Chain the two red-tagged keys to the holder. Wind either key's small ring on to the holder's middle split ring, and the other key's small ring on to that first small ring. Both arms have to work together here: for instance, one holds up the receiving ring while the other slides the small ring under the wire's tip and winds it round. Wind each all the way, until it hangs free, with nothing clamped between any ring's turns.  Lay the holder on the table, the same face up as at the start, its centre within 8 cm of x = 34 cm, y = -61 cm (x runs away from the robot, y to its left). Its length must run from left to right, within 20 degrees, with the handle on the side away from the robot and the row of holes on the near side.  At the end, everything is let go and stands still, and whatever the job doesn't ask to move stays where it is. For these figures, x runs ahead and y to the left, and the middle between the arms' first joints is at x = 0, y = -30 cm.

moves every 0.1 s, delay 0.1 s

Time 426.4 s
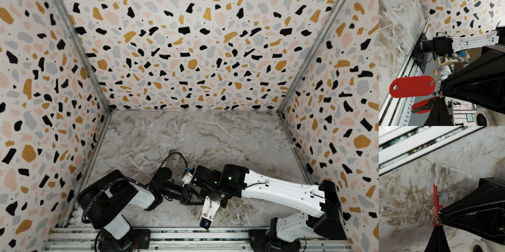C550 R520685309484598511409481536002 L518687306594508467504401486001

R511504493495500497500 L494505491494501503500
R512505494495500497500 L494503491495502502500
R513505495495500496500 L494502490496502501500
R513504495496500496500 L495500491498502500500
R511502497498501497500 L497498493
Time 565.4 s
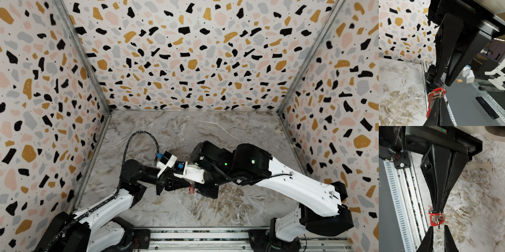C550 R506650310458589516521493597014 L502653311596494472471465411002

R498501500500500500493
R499501500500500500491
R499501500500500500495
hold
hold
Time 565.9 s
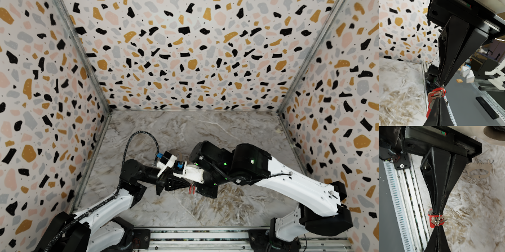C550 R505650310457589516522493597002 L502653311596494472471465411002

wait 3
R499501500502499507499
R499502500504499514499
R498502500505498520499
R496501500506497523499
R496501500506497523499
R495501501506497523499
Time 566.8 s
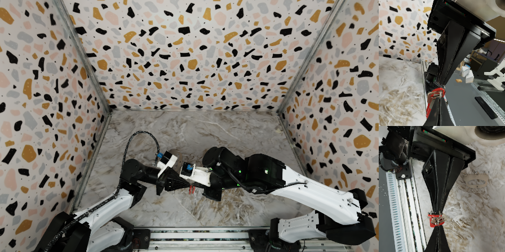C550 R506650310441578520522491597002 L502653311596494471471463412002

R495501501506497523499
R494501501506497523499
R494501501506496524499
R493501501506496524499
R493501501506496524499
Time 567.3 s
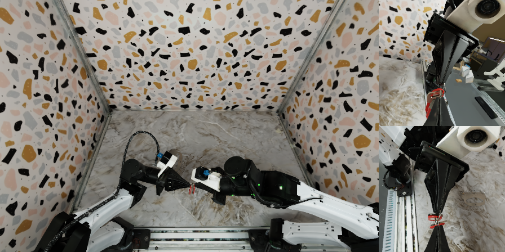C550 R507651310420555524521489597002 L502653311596495471471463412002

R493501501506497524499
R492501501505497524499
R492501501505496525499
R493499500505496525499
R494499500505496526499
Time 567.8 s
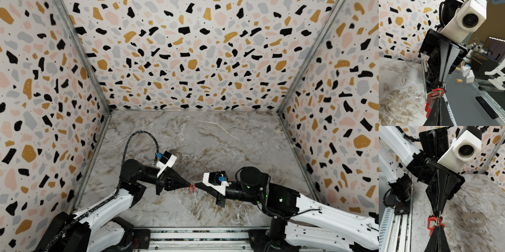C550 R507651310407526525522486597002 L501653311596494472472464411002

R494499499505495525499 L501500498
R494499498505495525499 L502500498
R495499497503496518499 L503500497
R498500498500497510499 L502501498
R499501498498498504499 L502502498
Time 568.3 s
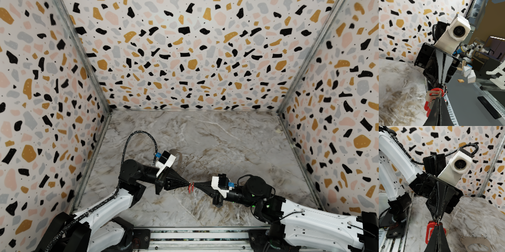C550 R505651311402496522522484596002 L501652312596494472472467410002

R499502498498498501499 L502503499497500501499
R499504498 L503505499496501502499
R499505498 L503506499495501503499
R499506498 L503506499495501503499
R499506499 L503507500494501503499
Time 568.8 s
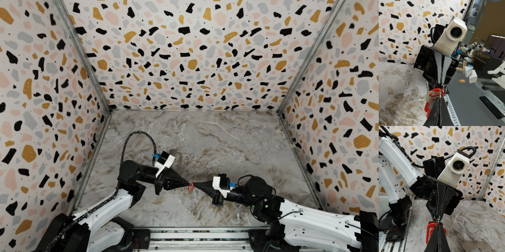C550 R505650311402493520521483596002 L501651311596493473472471409002

R499506499497500499499 L503507500493501503499
R499506499497500499499 L503507500493501503499
R499507499497500499500 L503507500493501503499
R500507501498499505500 L503507500493501503499
R500508501499498512499 L503507500493501503499
R500507500501497517500 L503507500493501503499
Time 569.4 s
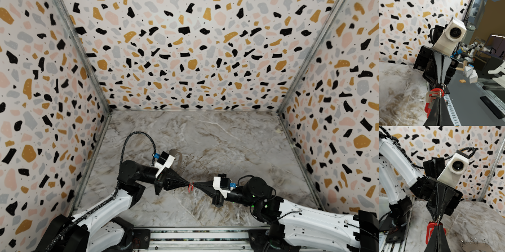C550 R505650311402490520521483596002 L501651311596493473472471408002

R500506499501497519500 L503507500493501503499
R500505498500497513499 L503507500493501503499
R500504499498498506499 L503507500493501503499
R499507500496499500499 L503507500493501503499
R498508500496500498500 L503508500493502503499
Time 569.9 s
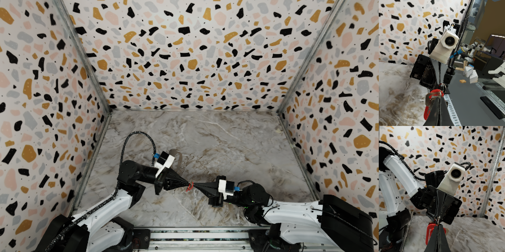C550 R505650311406470516522483596002 L501651311596493473472471408001

R498509500496500498500 L503508500493502503499
R498509500496500497499 L503508500492502504499
R498510500495500497499 L503509500492502504500
R498510500495500497500 L503509500491502504499
R498510501495500497499 L503509500491502504499
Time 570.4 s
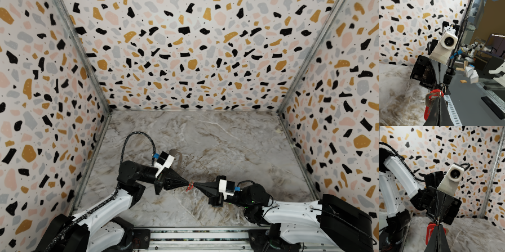C550 R505650311406469516522483596002 L501650311596493473472473408001

R498510501495500497500 L503509500491502504499
R498510500495500496509 L503510500492502504499
R498511501496500496500 L503510500492502504499
R498511501496500496500 L503510500491502504499
R498511500495500496500 L503510500491502504499
R498511501495500496500 L503510500491502504499
R498511501496500496500 L503510500491502505499
R498511500496500496500 L503510500491502505499
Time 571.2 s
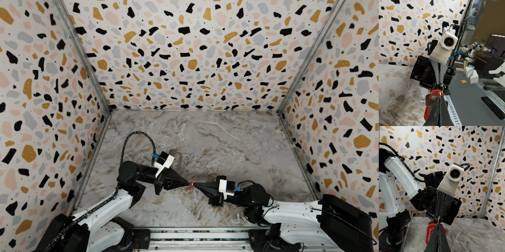C550 R505649311406469516522483596002 L501650311596493473472473408001

R498511501495500496500 L503510500491502505499
R498511501495500496500 L503510500491502504499
R498511500495500496500 L503510500491502504499
R498511500496500496500 L503510500491502504499
R498511501495500496500 L503510500491502504499
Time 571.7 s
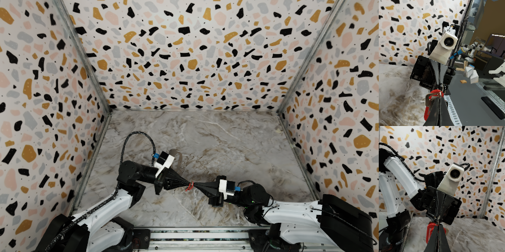C550 R505649311406469516522483596002 L501650311596493473472473408001

R498511501495500496500 L503510500491502504499
R498511500496500496500 L503511500491502504499
R498511501495500496500 L503511500491502505499
R498511501495500496500 L503511500491502505499
R498511502495500496490 L503511500491502505499
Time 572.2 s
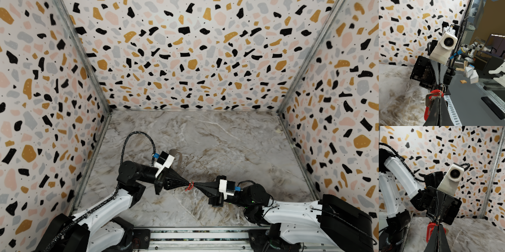C550 R505649311406469516522483596002 L501650311596493473472473408001

R499511502496500496499 L503511500491502505499
R499510503496500496499 L503511500491502505499
R499510503495499496499 L503511500491502505499
R499510503496499496499 L503510500491502504499
R500509504495499496499 L503510500491502504499
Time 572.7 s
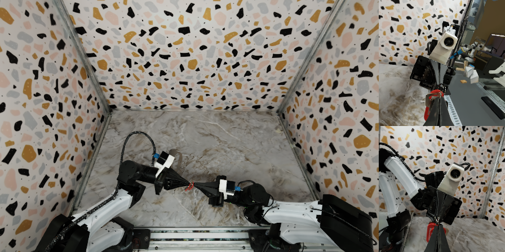C550 R506650311406469515521483596002 L501650311596493473472473408001

R500509504495500497500 L502510500491502504499
R499509503495500497499 L502510500492502504499
R499508503496501497500 L502509499492502504499
R499508503496501497500 L501509499493502504499
R499509503496501497499 L501509499493502504499
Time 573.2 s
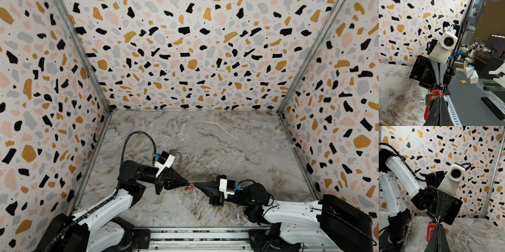C550 R506650311406470514520483596002 L501651312596493473472472408002

R499508503496501497500 L501509499493502504499
R499508502496501497499 L501509499493502504499
R499508502496501497500 L501508499493502504499
R499508503496501497500 L501508499493502504499
R499507503496501497500 L501508499494502503499
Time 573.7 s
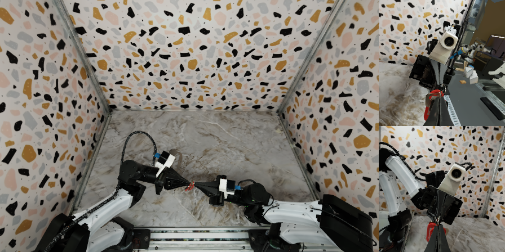C550 R506650311406470515520483597002 L501651312596493473473470408002

R499507503496501497500 L501508499494502503499
R499507502496501497500 L501508499494502503499
R499507502496501497500 L501508498494502503499
R499507502496501497500 L501508498494502503499
R500507502496501497500 L501508499495502503499
R502507502496501497500 L501508498495502503499
R501507502496501497500 L501508499495502503499
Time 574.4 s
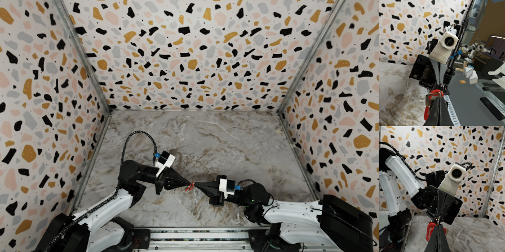C550 R506650311406470515520483597002 L501651312596493473472470409002

R501507502496501498500 L501508499494502503499
R501507502497501498500 L501507499495501503499
R501506502497501498500 L500507499495501503499
R500505502497501498500 L500506499496501503499
R500504502497501499500 L500505499497501502499
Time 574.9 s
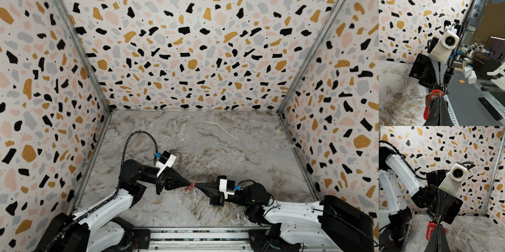C550 R506651311405472515520484597002 L501652312596494473472467410002

R500504502497501499500 L500504499
R500503502497501499500 L500504499
R500503502497501499500 L500504499
R500503502497501499500 L500504499
R500503502497501499500 L500504499
R500503502497501499500 L500504499
R502503501496502492500 L500504499
R503502500494503485500 L500504499
R503502500493504479500 L500503499
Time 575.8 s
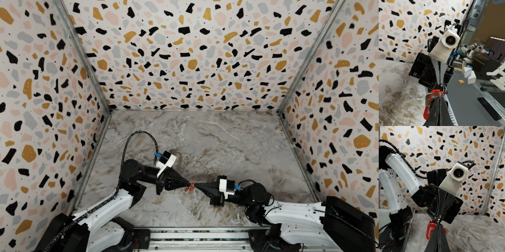C550 R507651311405474515520484597002 L502652311596494473472466410002

R502503500493505476500 L498502500
R501506502494505475500 L498502500
R501507502494506474500 L498502499
R502507501494506474500 L498502500
R503507501494506474500
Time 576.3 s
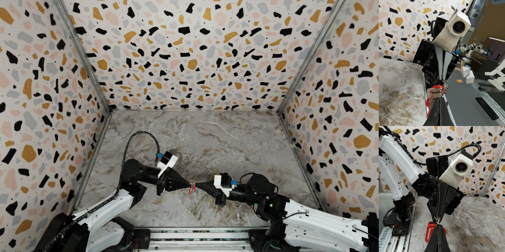C550 R507650310402504519519486597002 L502653311596494471471464411002

R504508501496505481500
R505508501498504488500
R505507501499503494500
R504503502500503497500
R504502502500503497500
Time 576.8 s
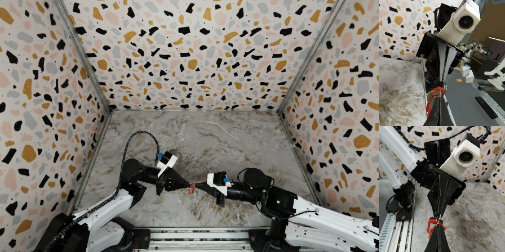C550 R507651310404519521518487597002 L502653311596495471471464411002

R504502501500503497500
R504502501500503498500
R503502502
R503502502
R502502501
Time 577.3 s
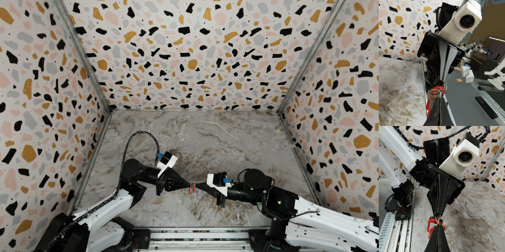C550 R507651310405520522520486597002 L502653311596495471472463411002

R501502500
R501502500
R501502500
R500501500
R498501500
R498501500500500499514
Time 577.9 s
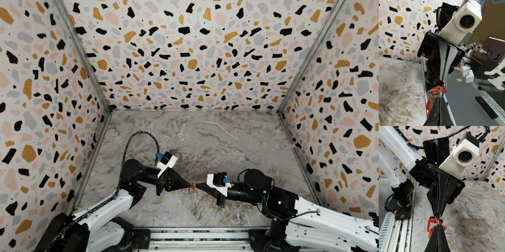C550 R507651310405520523520486597002 L502653311596495471471464411002

R499501501500500499511
R499500501500500500507
R497493500501499503500
R495489499501498505500
R495489499501498505500
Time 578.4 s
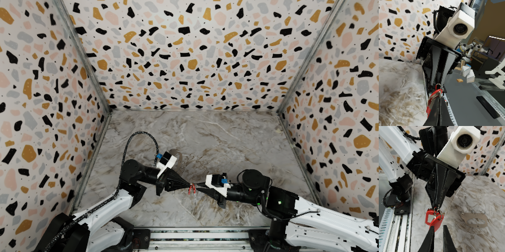C550 R508654310406525524521487597012 L501653311596494471471466410002

R495489499501498505500
R497490499502498504500
R498492499501499503500
R499494498499500495500
R500496499497501487500
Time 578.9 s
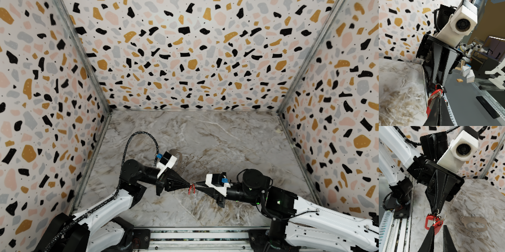C550 R507652310405522524521486597012 L502653311596494471471466411002

R501498499496502481500
R503508499495503475500
R506521498493504471500
R509527499493505468500
R511528499494504474500
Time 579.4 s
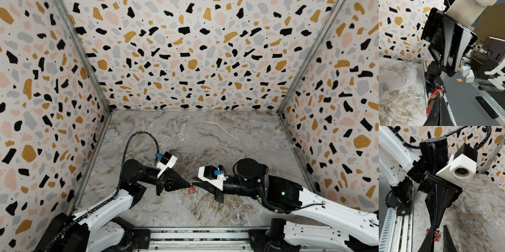C550 R504644311410537524520486597012 L502653311596495471471464411002

R513526498496503481500
R514525498497502487500
R511519497498502490500
R508514498499501493500
R507512498500501494500
